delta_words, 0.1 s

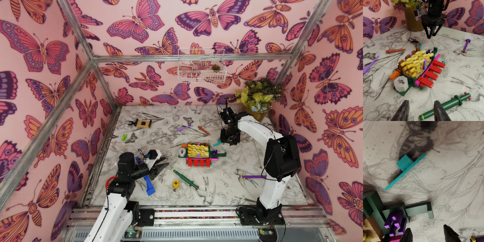R 251 790 474, 2 100 7, 97 -1 -24, 33. L -91 704 324, 83 28 49, 51 0 -86, 32. Camera 885, -1 78 63, 100 2 0

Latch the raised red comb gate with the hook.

R left 6 down 6 away 20 tipnear 2 ccw 11 open 1 L right 0 close 1
